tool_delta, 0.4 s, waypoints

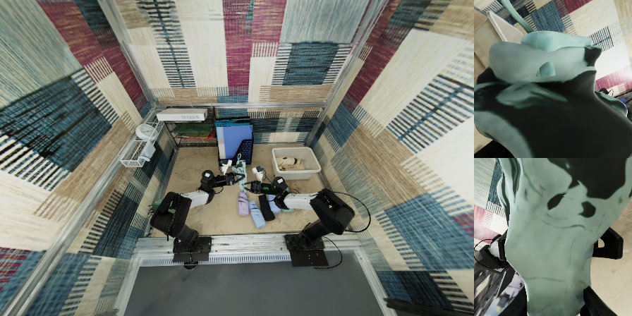R 26 673 353, -99 -6 12, -1 90 44, 45. L 22 655 397, 98 -7 18, 2 -89 -46, 70. Camera 889, -1 78 63, 100 1 0

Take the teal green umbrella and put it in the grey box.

R514503437493499491487 L493499452505498497501
